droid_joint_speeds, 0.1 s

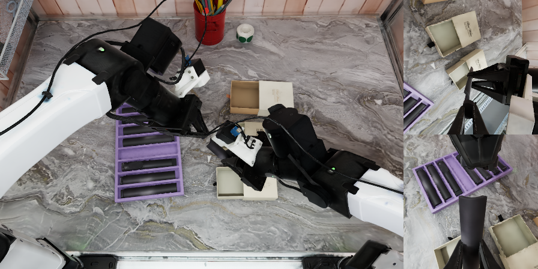R joints 40 74 38 -9 -17 -17, 229 -43 112, 31 66 -68, 90 -43 -1, 20. L joints -33 98 85 -59 35 -18, 260 16 184, -10 -61 -78, -33 -72 61, 11. Camera 29 8 693, 40 1 -92, 0 -100 -1

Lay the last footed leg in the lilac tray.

[0.00, 0.00, 0.01, -0.01, 0.00, 0.00, 1.00, 0.01, 0.00, -0.02, 0.00, 0.00, 0.01, 1.00]
